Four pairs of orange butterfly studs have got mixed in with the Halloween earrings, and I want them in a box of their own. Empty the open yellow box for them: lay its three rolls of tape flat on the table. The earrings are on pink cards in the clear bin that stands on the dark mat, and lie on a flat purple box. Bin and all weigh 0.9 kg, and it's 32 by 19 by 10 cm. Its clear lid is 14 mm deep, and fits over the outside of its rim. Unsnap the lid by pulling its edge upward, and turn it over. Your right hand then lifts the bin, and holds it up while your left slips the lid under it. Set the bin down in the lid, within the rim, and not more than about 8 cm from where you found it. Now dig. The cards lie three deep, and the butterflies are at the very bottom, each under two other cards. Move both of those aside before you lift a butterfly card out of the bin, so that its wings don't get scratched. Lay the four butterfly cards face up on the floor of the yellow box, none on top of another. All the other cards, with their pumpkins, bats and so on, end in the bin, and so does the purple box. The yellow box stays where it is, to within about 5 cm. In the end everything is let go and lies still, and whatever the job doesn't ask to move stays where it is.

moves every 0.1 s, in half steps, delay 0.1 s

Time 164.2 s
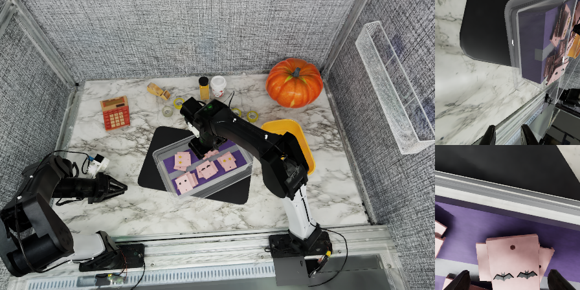C562 R493703352494599508578500563067 L428698315574564518562423517024

R492510505
R494512504
R494512504
R494510504
R494510504
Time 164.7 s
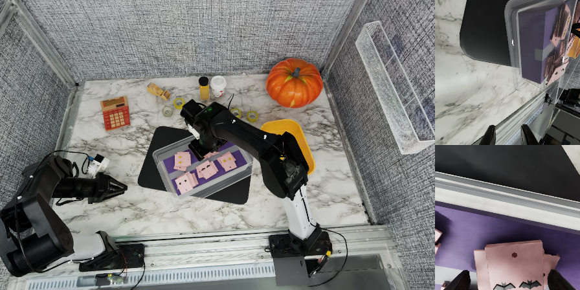C562 R493705353493599509578500563067 L428698315574564518562423517024

R494508504
R494504504
R494502504
R496502502
R496502502
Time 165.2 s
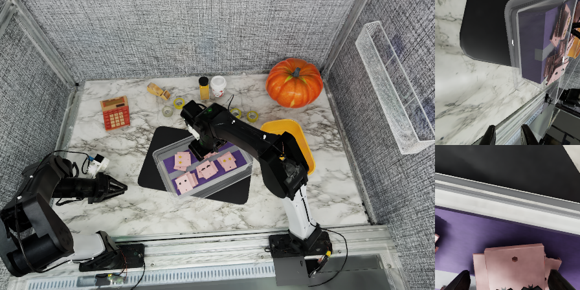C562 R492705353493599509578500563067 L428698315574564518562423517024

R496504502
R496504502
hold
hold
hold
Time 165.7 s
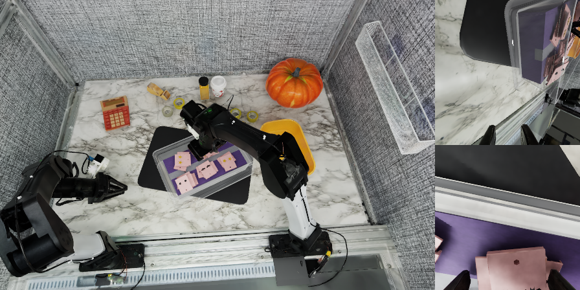C562 R492705353492599510578500563067 L428698315574564518562423517024

R502504498
R502504498
R502504498
R502502498
hold
R502502498
R502502498
hold
R502502498
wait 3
R502502500498498498482
R502502500498498498482
R500502500500498500490
R498502502500500500495
